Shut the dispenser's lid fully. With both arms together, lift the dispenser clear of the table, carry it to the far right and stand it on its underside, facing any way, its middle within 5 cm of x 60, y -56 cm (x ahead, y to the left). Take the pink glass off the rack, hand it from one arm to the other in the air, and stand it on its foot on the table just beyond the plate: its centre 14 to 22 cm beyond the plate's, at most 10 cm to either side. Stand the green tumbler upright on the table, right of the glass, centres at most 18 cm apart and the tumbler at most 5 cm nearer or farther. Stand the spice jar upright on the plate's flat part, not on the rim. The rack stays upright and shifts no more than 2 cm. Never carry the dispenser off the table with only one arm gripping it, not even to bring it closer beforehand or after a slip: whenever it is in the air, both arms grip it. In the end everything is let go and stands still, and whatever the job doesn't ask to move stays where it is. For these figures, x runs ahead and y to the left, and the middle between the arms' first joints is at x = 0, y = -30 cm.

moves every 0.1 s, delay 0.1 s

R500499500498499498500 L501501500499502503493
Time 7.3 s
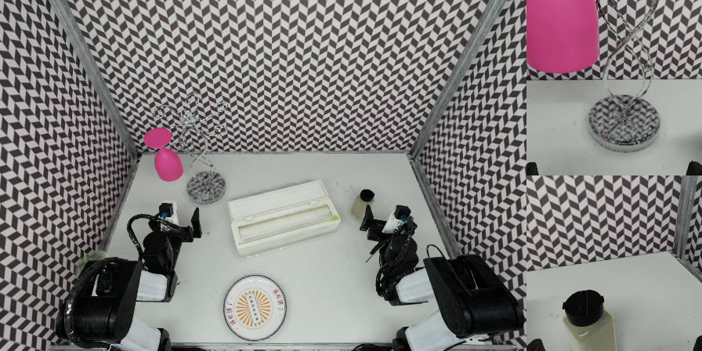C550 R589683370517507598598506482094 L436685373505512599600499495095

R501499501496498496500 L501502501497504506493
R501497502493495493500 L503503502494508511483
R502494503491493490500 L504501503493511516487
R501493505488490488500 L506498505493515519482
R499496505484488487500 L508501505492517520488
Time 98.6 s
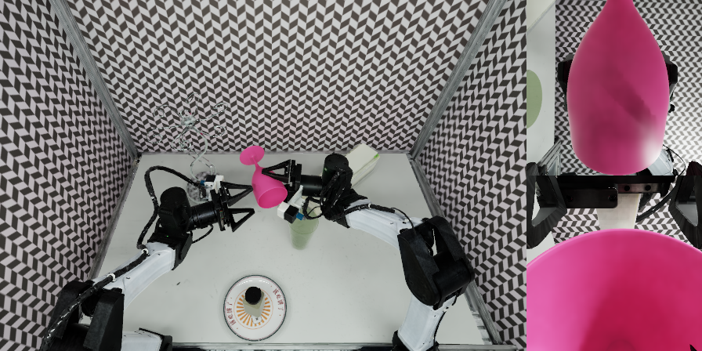C550 R498652372401503516498400506078 L488651357593501536500400503095

R498501497487506501500 L460497477500504500500
R497500496486506501500 L462498477500505500500
R497499496485507501500 L462498476500505500500
R498500498484508501500 L462499475500506500500
R498503498483508501500 L463499475499506500500
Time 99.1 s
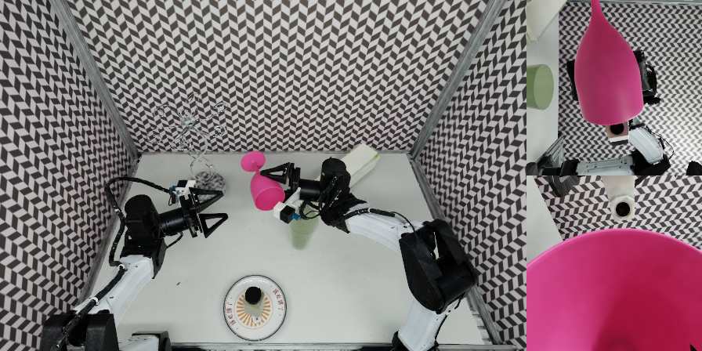C550 R497653371403505522500403522078 L470651352593501538500400502095

R498505498480510501500 L478499479499506500500
R497506497478511501500 L492499483499507500500
R497507497476512501500 L501500487499506500500
R497506497475513502500 L502500491499504500500
R498508498475514503500 L501499493500503500500
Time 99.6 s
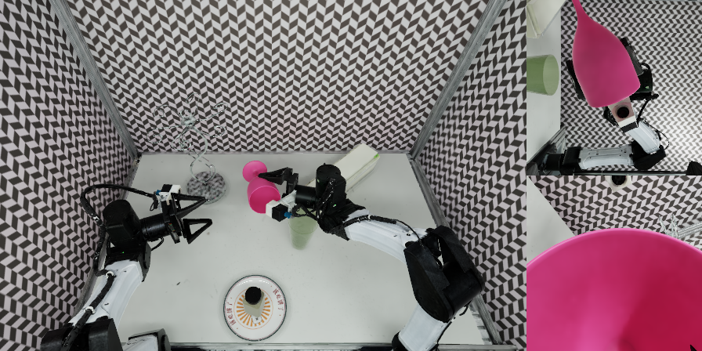C550 R495656369406512532505412547078 L464651349594501534500400503095

R499509498475515503500 L500499494
R499509498475516503500 L500499495
R498508498475516503500 L500500497
R499507497476517504500
R499508497476517505500
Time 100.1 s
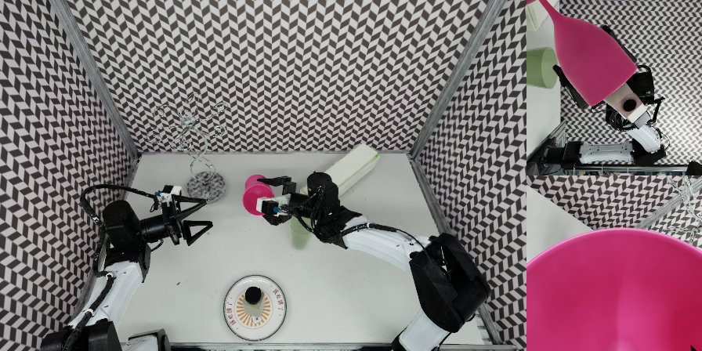C550 R493661367412521543517430569078 L465650347595501532500400502095

R500509497477518505500
R500509498477518505500
R500509498478519505500
R500508498479520506500
R500507498480521506500
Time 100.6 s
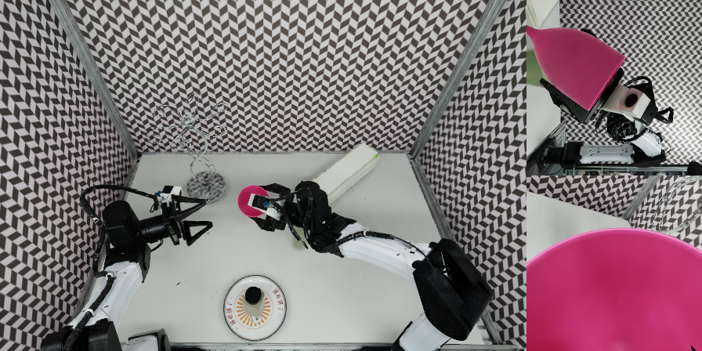C550 R491666365421532553535453581078 L465650347595501532500400503095

R500506498480521507500
R500505498481522507500
R500503499483523508500
R499501500485524508500
R498500501486525509500
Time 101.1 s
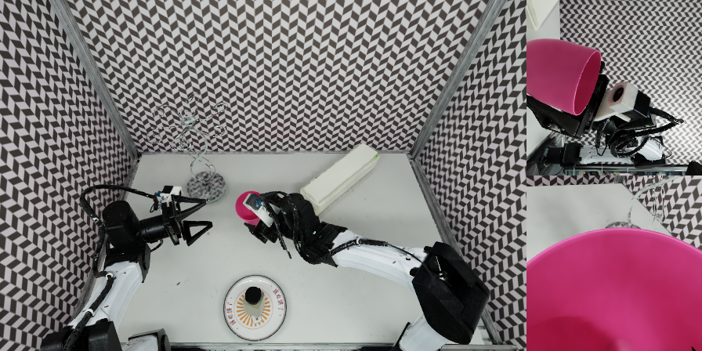C550 R491674361434544561556475579078 L465650347595501532500400503095

R497501502487526509500
R497504502488527509500
R496512502488528509500
R497520502489529508500
R498529503492525506500
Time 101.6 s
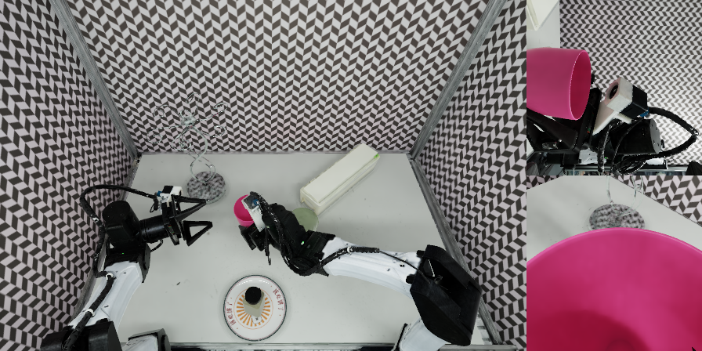C550 R489677358450550571579492561078 L465650347595501532500400503095

R499531504495521505500
R500528506497517505500
R500521506499513505500
R499517505501509504500
R499517504502505503500
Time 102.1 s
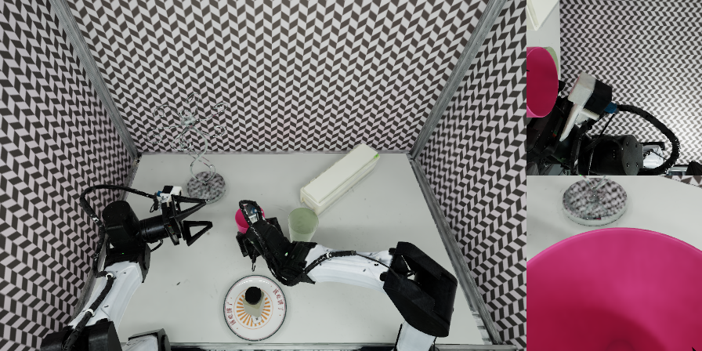C550 R489687357462553576589499546078 L465650347595501532500400503095

R499518504502503502500
R498517504
R497514504
R497512504
R498512503
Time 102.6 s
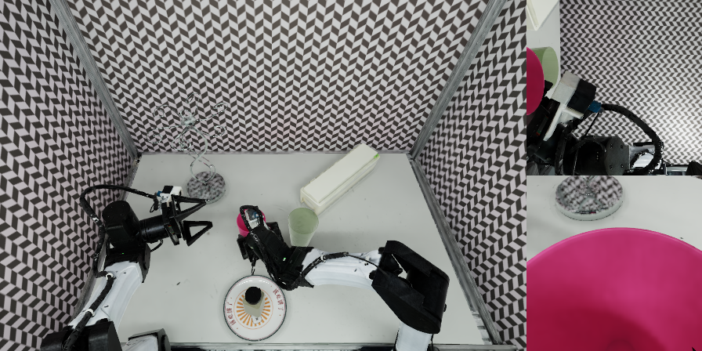C550 R489692358462552576590500544078 L465650347595501532500400503095

R499514503
R499512503
R498510503
R499509502
R499509502
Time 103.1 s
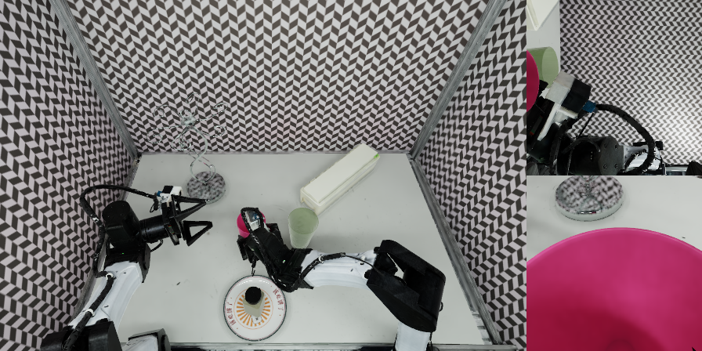C550 R489693358462551577590501544078 L465650347595501532500400503095

R500509502
R500509502
R500509501
R501509500
R502508499
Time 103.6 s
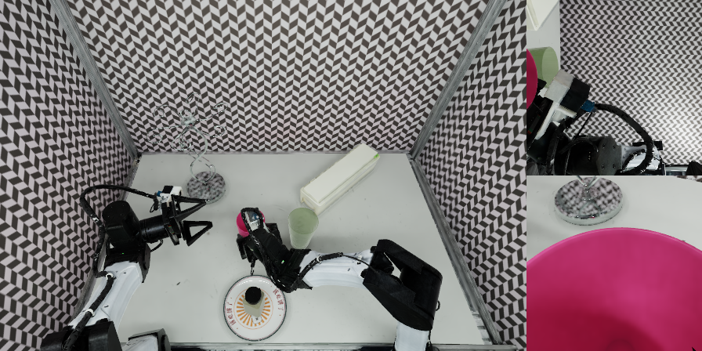C550 R488694359462549578590501543078 L465650347595501532500400503095

R502508498498500497500
R502508498498500497500
R502508498498500497500
R502507498498500497500
R502507498498500497500
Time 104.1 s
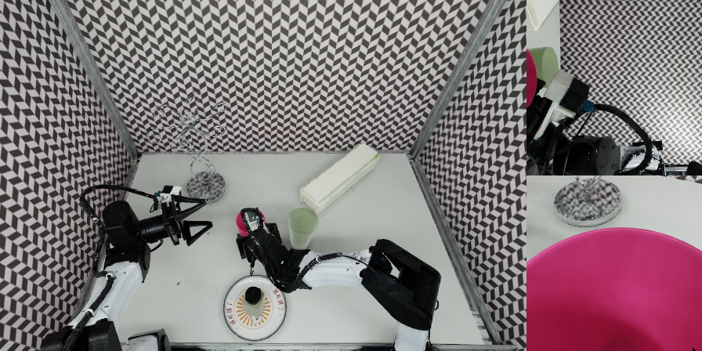C550 R488694359462549579590501543078 L465650347595501532500400502095

R502507498498500497500
R502507498498499497500
R502507498498499497500
R502506498498499498500
R502506498
R502506499
R502506498
R502505498
R502505498
R502505499
R502505498
R501505498
R501505498
R502505498
R501503499499500499500
R499501499500500500500
R499501500500500500517
R500501500500500500517
R499496502501501502511
R493475506506501509500
R490467508507501511500
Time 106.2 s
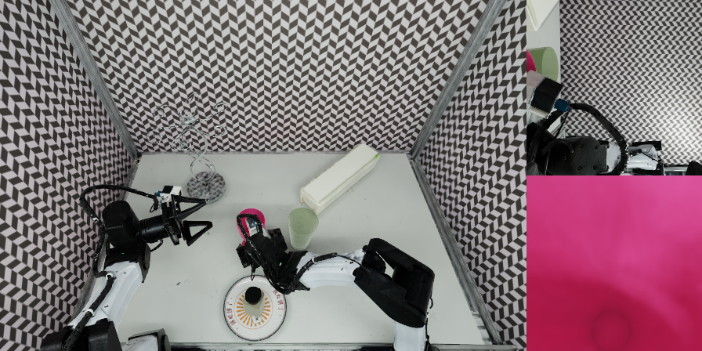C550 R491703356467558574590495544093 L465650347595501532500400502095

R490468508507501511500
R491461505508500512500
R493454501509499513500
R495447497510499513500
R496445493510498513500
R495446491510497513500
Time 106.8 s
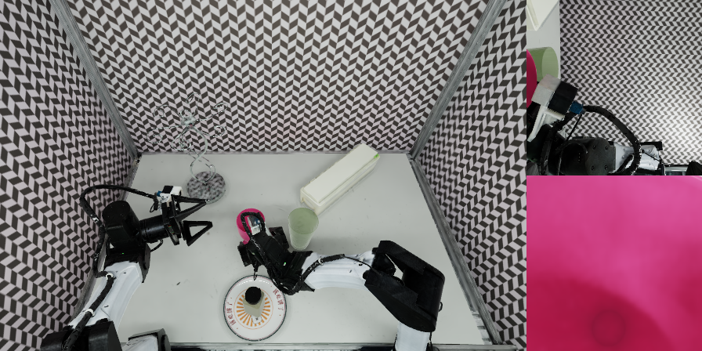C550 R492695355464554576590498544093 L465650347595501532500400503095

R497450490510497511500
R498452491510497511500
R498452491510497511500
R500450491510497511500
R501447490511497511500
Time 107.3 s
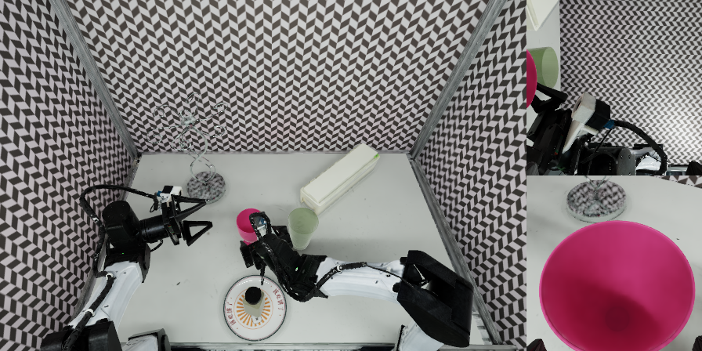C550 R493685350457548577588501548093 L465650347595501532500400503095

R505443489511498511500
R509441488511499511500
R506437486510500509500
R502436485510500507500
R499450490508500505500
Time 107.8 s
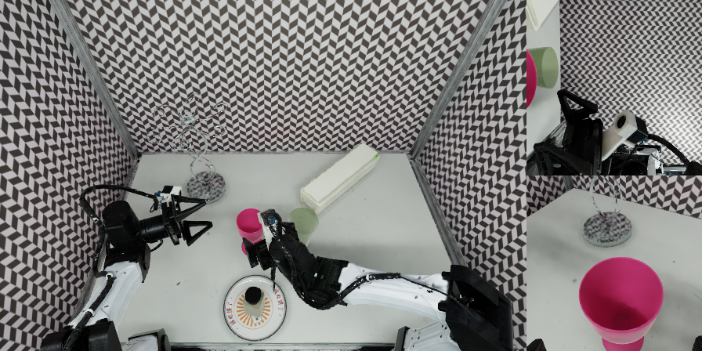C550 R496669344452539578586503552093 L465650347595501532500400503095

R497460497507501506500
R499470503506502506500
R499473504505502506500
R497472503505502507500
R497470504506502508500
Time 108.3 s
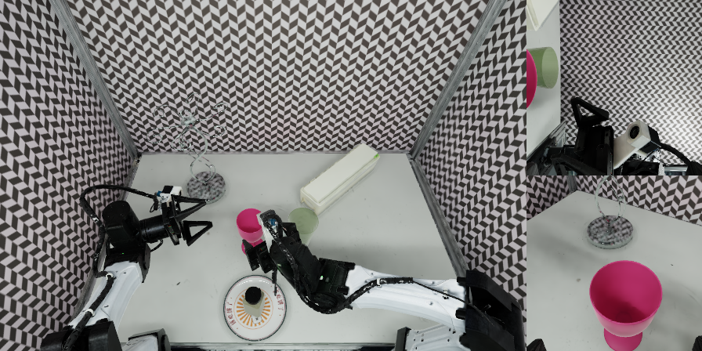C550 R496666342452540578585501552093 L465650347595501532500400503095

R496472503506501508500
R497478502504500507500
R497485501503500505500
R498492500501500503500
R499498500
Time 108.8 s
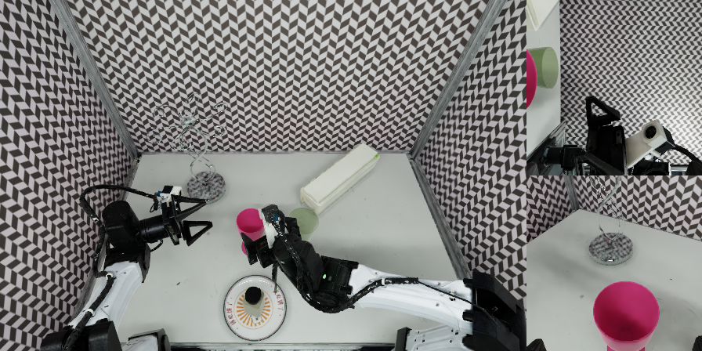C550 R496659343451532581586504551093 L465650347595501532500400503095

hold
hold
hold
hold
hold
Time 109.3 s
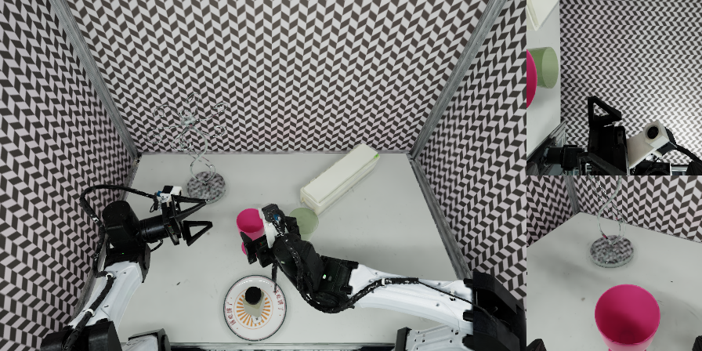C550 R495659343451532581586504551093 L465650347595501532500400503095

hold
hold
hold
hold
hold
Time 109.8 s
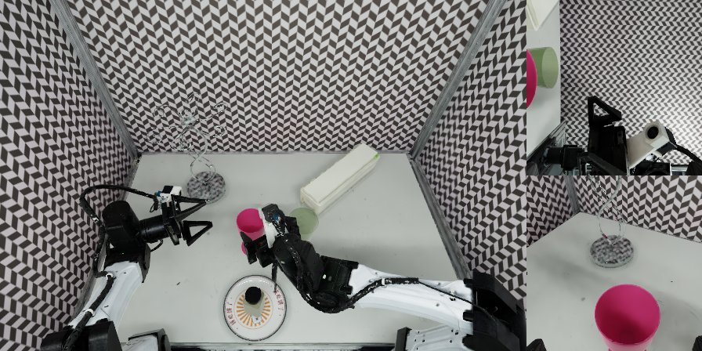C550 R495659343451532581586504551093 L465650347595501532500400503095

hold
hold
hold
hold
hold
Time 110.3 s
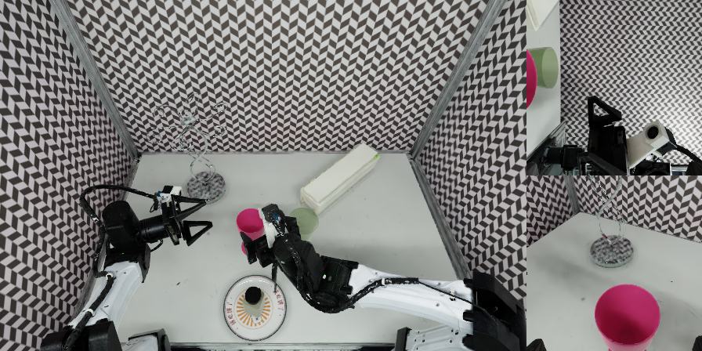C550 R495659343451532581586504551093 L465650347595501532500400503095

done
